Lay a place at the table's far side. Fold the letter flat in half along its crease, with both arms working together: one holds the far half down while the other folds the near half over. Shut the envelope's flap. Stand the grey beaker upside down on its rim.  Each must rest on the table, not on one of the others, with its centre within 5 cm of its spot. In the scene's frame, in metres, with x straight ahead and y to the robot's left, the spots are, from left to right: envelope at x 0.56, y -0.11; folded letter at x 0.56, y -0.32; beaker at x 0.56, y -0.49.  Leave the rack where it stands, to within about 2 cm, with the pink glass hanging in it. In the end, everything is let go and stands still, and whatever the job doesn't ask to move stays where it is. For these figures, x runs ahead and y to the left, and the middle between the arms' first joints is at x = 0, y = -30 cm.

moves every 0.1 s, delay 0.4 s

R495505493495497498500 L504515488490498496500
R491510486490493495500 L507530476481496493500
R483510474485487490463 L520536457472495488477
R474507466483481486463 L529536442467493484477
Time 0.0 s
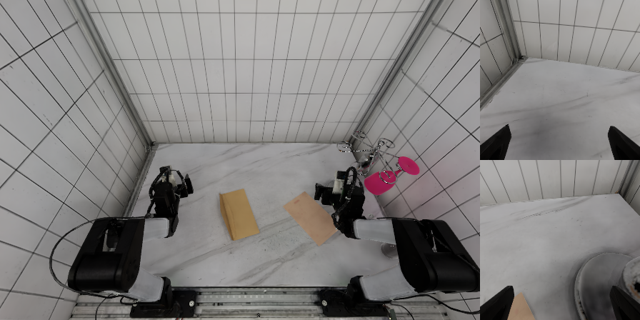C550 R596680363507543590599504490095 L433671370485529594598495517094

R472507459479473479460 L541529431465493481466
R475512454475468473475 L546525426464492479477
R485518453472464466485 L552517432467493477488
R491515456471460462500 L555507441471493477500
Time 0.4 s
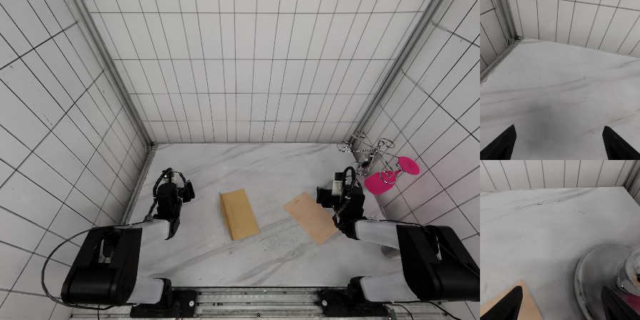C550 R594681359505550587600498496068 L438676364488545589598490518078

R497513458472456462500 L551502453477494479500
R500511457472453462500 L548499462481496480500
R501511453472450466500 L536495476489498485500
R501510450472447469500 L528490488495499490500
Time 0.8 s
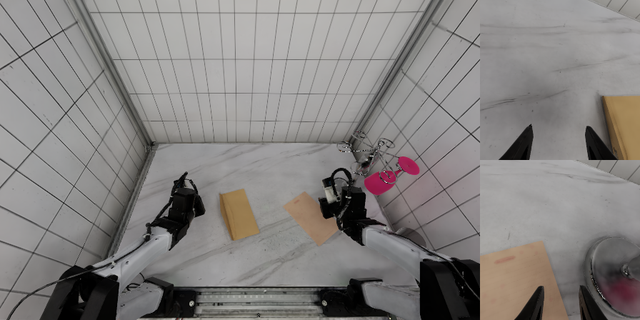C550 R588682348497566575593475526034 L457680345501570572594476522050

R502508447472445473500 L515489496499499494500
R502508445472444477500 L508490500500499496500
R502508444472444482500 L502492501
R502508444472445485500 L502493501
